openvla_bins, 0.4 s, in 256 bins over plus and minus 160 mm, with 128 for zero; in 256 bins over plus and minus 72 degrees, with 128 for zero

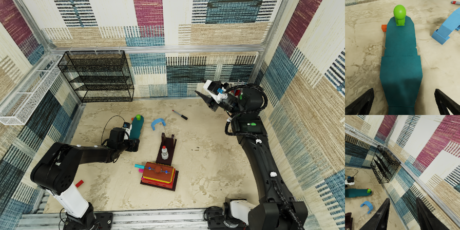R 108 -103 644, -76 -52 39, 55 -84 -6, 43. L -239 143 979, 17 -10 98, 97 17 -15, 93. Camera 881, -2 -63 -77

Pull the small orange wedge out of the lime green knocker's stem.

128 128 128 128 128 128 117 128 128 128 128 128 128 254
